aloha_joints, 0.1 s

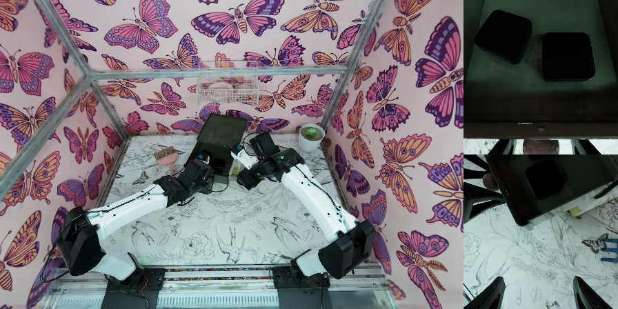R joints 28 82 84 -62 -12 -16, 294 -109 246, 34 42 -84, 74 -67 -3, 68. L joints -45 88 66 -28 -19 -21, 330 52 173, 66 -21 -72, -29 -96 1, 50. Camera -126 -66 895, 63 1 -78, -1 -100 -2
[-0.778, 1.533, 1.149, -0.485, -0.332, -0.359, 0.54, 0.493, 1.432, 1.474, -1.074, -0.202, -0.280, 0.73]

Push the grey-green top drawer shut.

[-0.735, 1.628, 1.224, -0.378, -0.328, -0.296, 0.54, 0.515, 1.281, 1.329, -1.024, -0.097, -0.134, 0.72]
